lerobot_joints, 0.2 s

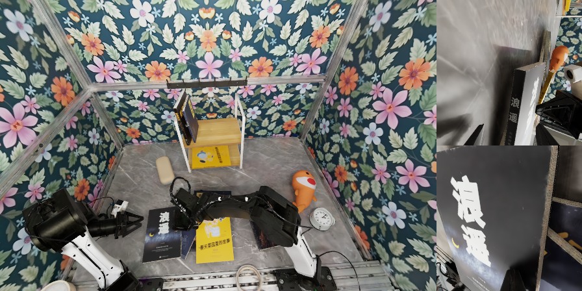R joints 62 121 84 -22 -17 62, 198 167 46, -4 57 -82, 6 -82 -57, 0. L joints 43 114 52 -65 56 42, 234 334 40, 29 -84 -45, 16 -42 89, 46. Camera -99 0 821, 70 -3 -71, -6 -100 -2
{"right_j1.pos": 61.9, "right_j2.pos": 120.9, "right_j3.pos": 84.0, "right_j4.pos": -22.1, "right_j5.pos": -17.0, "right_j6.pos": 62.2, "right_grip.pos": 0, "left_j1.pos": 42.7, "left_j2.pos": 113.5, "left_j3.pos": 52.0, "left_j4.pos": -65.4, "left_j5.pos": 56.2, "left_j6.pos": 42.3, "left_grip.pos": 49}

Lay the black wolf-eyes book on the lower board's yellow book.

{"right_j1.pos": 62.0, "right_j2.pos": 121.3, "right_j3.pos": 84.4, "right_j4.pos": -23.1, "right_j5.pos": -16.7, "right_j6.pos": 62.3, "right_grip.pos": 0, "left_j1.pos": 38.6, "left_j2.pos": 112.0, "left_j3.pos": 49.0, "left_j4.pos": -55.9, "left_j5.pos": 59.3, "left_j6.pos": 34.3, "left_grip.pos": 50}
